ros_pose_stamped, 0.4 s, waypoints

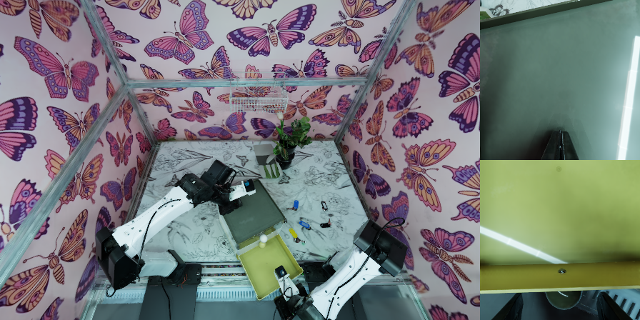R -78 -112 42, 35 16 -92, 43 -90 1, 66. L 193 50 223, 13 -57 -81, -98 -22 0, 0. Camera -153 47 902, 64 0 -77, -1 -100 -1
right_pose: {position: {x: -0.0784, y: -0.1121, z: 0.0421}, orientation: {x: -0.956, y: -0.215, z: -0.194, w: 0.038}}
right_gripper: {position: 0.0663}
left_pose: {position: {x: 0.1929, y: 0.0498, z: 0.2226}, orientation: {x: 0.742, y: -0.596, z: 0.241, w: 0.192}}
left_gripper: {position: 0.0000}

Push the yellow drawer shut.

right_pose: {position: {x: -0.0110, y: -0.0693, z: 0.0517}, orientation: {x: -0.896, y: -0.207, z: -0.379, w: 0.104}}
right_gripper: {position: 0.0677}
left_pose: {position: {x: 0.1931, y: 0.0499, z: 0.2187}, orientation: {x: 0.743, y: -0.598, z: 0.233, w: 0.189}}
